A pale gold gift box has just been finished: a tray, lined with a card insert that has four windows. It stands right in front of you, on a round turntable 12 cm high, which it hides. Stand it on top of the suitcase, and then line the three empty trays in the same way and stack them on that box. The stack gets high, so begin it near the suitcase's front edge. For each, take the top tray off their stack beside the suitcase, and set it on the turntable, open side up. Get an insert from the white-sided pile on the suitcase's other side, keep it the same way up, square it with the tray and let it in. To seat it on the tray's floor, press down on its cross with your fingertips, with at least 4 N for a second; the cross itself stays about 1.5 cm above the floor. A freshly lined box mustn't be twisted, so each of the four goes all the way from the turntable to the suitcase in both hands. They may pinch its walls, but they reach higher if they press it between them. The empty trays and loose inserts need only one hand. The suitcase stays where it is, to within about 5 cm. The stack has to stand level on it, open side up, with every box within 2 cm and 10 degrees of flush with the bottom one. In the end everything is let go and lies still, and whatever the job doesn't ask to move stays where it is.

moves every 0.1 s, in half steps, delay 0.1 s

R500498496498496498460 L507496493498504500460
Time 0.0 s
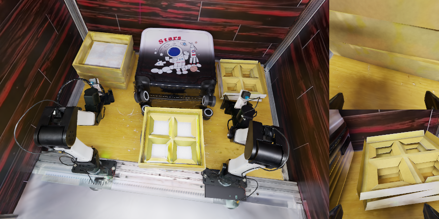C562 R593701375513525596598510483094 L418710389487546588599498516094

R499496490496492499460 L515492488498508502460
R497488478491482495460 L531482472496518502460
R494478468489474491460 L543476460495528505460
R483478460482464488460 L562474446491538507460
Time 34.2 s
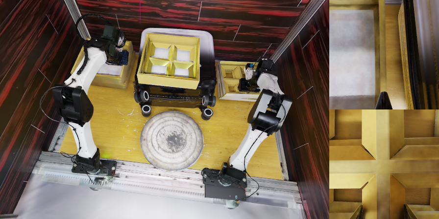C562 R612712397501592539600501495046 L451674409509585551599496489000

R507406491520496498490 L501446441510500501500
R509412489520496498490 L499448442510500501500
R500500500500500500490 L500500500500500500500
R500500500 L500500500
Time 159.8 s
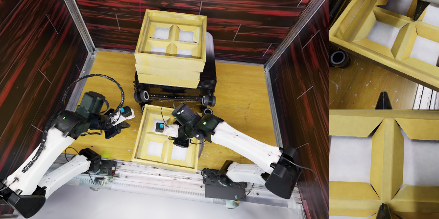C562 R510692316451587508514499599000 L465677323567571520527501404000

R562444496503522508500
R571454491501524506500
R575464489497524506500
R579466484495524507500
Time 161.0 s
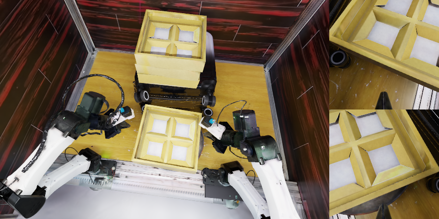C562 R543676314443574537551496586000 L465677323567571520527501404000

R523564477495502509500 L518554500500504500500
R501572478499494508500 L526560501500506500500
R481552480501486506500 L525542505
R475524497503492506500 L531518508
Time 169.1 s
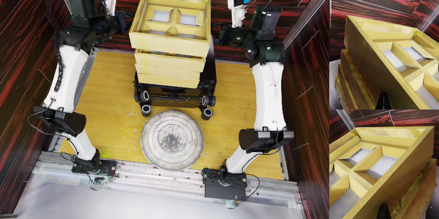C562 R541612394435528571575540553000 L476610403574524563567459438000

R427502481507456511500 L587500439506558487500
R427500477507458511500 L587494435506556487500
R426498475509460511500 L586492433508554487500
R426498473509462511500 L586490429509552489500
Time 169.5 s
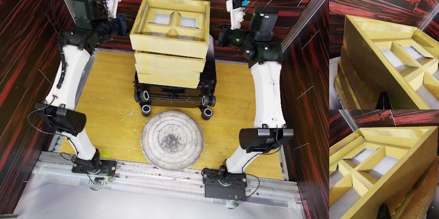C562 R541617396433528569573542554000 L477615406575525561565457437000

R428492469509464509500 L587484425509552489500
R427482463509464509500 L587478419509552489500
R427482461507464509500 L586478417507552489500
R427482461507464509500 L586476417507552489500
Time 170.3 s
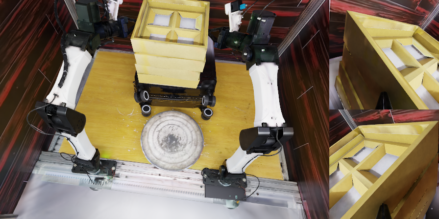C562 R541619397433527569573541555000 L477617407575524561565458437000

R427482461505464509500 L584476417505552489500
R427482461505464509500 L586476417505552489500
R427482461505464509500 L586476417505552489500
R433484464505466509500 L577478424505548491500
R439486467505470507500 L570480431505544491500
R457490475505476505500 L552486447503538494500
R474494483505484505500 L532490466503530494500
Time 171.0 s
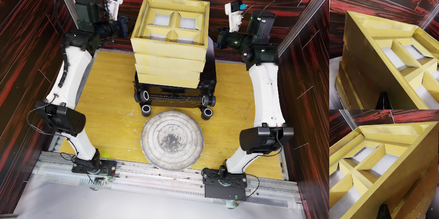C562 R541619397432527569573541555000 L477617407576524561564458436000

R496494486504490503500 L507492477501522496500
R519494490502496502500 L483494490502514498500
R546488478502504502500 L458492487502506498500
R566484467504510500500 L437490480502498500500
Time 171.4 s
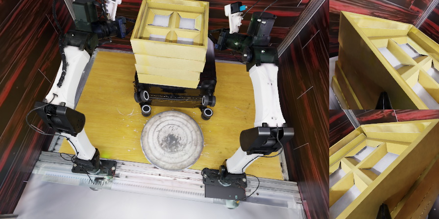C562 R542619396430526567570542557000 L475616405579522557560457433000

R561482468504512500500 L443490479
R555478457506514497500 L444480459504492501500
R552484451504516498500 L445476444506488501500
R562492448502520498500 L440482441504484501500
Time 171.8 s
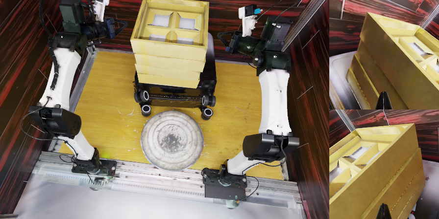C562 R553618389436525572575542552000 L464617403575524561565455438000

R560492452502522500540 L439480447506482501540
R549492460502520500540 L449484460506482501540
R538496469502518500540 L458494473502484502540
R535496477502516500540 L466496482502486502540
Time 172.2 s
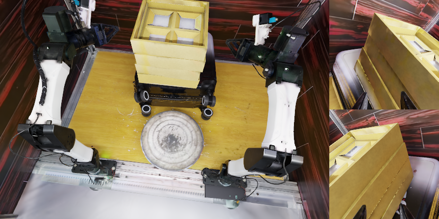C562 R561617381443525578579541545049 L455615395570522568570457443047

R532498484500516500540 L470496486502488500540
R529496490500514500526 L476496487502490500527
R523496493500512500511 L478492489502490500511
R523498493500512500500 L482488488504490500500
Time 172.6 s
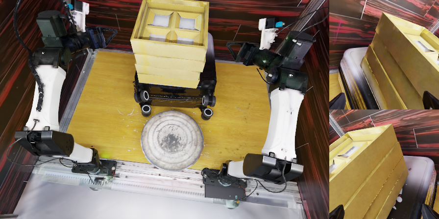C562 R564616378446524581581540542093 L451616393566523571572456447093

R523500491498512500500 L482490488504492500500
R525498491498512500500 L480490488504492500500
R523496491500512500500 L483488490504492501500
R517500494500510500500 L489488493504494501500
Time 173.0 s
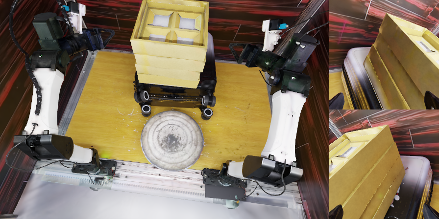C562 R567616377449524582582541540093 L448616391564523573574456449093

R512500499498508500500 L493490495
R510498501500508500500 L496492497
R510496503500508500500 L496494497
R510496503500508500500 L496494497
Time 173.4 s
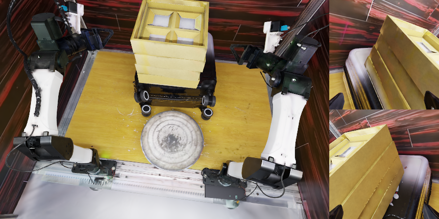C562 R567617376449525582583541539093 L448615391563523574575457449093

R511496505500508500500 L496494497
R508496503500506500500 L498494496
R506496501 L498496498
R504494500
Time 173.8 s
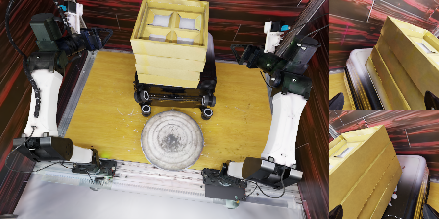C562 R568617376451525583584541537093 L447614391562522575575458450093

R502494500
R500494500
R500494500
R498494500
R498494498
R500494500
R498496500
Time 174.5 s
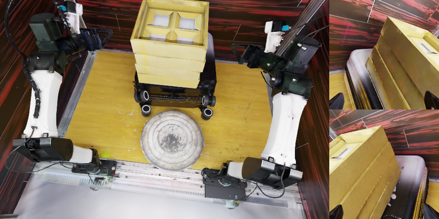C562 R569617376452525584584541536093 L447614391562522575575458450093

hold
hold
hold
hold
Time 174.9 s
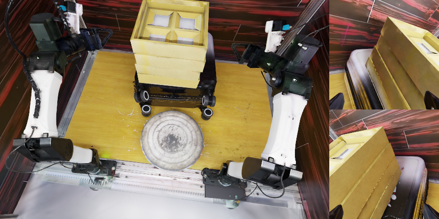C562 R569616376452525584584541536093 L447614391562522575575458450093

hold
hold
hold
hold
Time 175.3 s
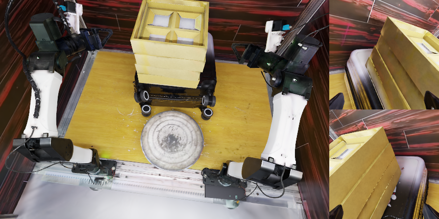C562 R569616376452525584584541536093 L447614391562522575575458450093

hold
hold
hold
hold
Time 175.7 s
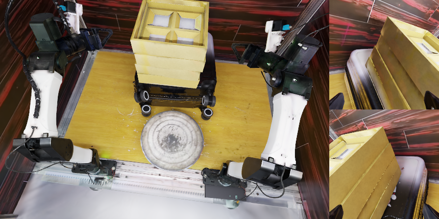C562 R569616376452525584584541536093 L447614391562522575575458450093

hold
hold
hold
hold
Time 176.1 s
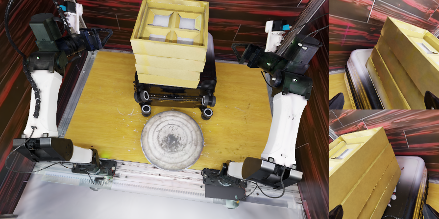C562 R569616376452525584584541536093 L447614391562522575575458450093

done
